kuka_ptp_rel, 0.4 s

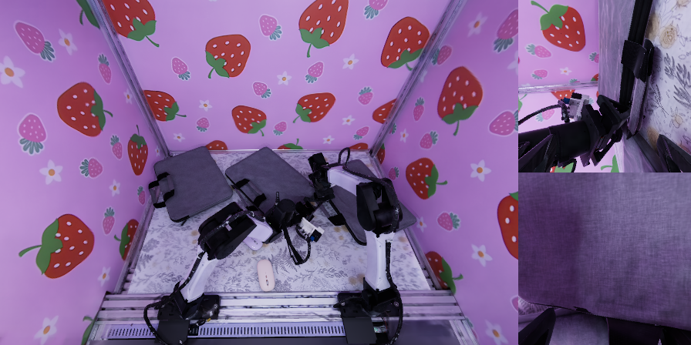R joints 16 123 90 -39 16 87, 468 -225 38, 35 -19 -92, -91 -31 -28, 93. L joints -52 125 62 49 12 93, 325 -163 97, 43 -88 -23, -10 20 -97, 92. Camera -123 63 879, 64 0 -77, -1 -100 -1

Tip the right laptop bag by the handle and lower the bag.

R: PTP_REL {A1 1.26, A2 -4.10, A3 0.87, A4 -5.71, A5 0.27, A6 0.77}
R: GRIP(93.7)
L: GRIP(93.4)
